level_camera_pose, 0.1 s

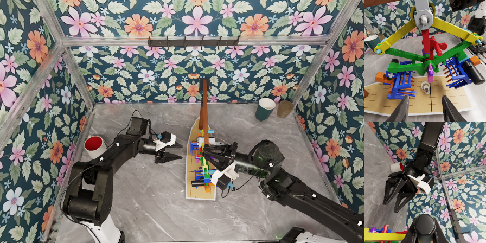R 80 604 355, -94 5 33, 5 -96 27, 18. L -12 717 427, 96 26 -3, -6 11 -99, 45. Camera 900, 0 78 63, 100 0 0
R520651339406505533505404527018 L497679357596526497494511401045

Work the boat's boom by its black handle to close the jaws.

R521651339406507532503404529005 L497679357596526497494511401046
